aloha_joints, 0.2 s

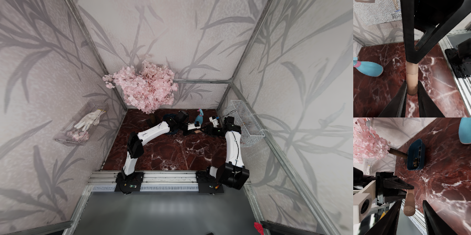R joints -18 71 71 -72 -55 -5, 265 -248 268, 42 72 -55, 12 -65 -75, 46. L joints -52 119 112 -36 30 31, 274 -190 232, -1 -80 -59, -99 8 -9, 19. Camera -131 -36 899, 64 -2 -77, -1 -100 2
[-0.910, 2.084, 1.961, -0.626, 0.528, 0.549, 0.21, -0.319, 1.248, 1.233, -1.256, -0.962, -0.082, 0.50]

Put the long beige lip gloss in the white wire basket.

[-0.911, 2.082, 1.960, -0.629, 0.524, 0.549, 0.07, -0.317, 1.247, 1.233, -1.261, -0.972, -0.081, 0.50]
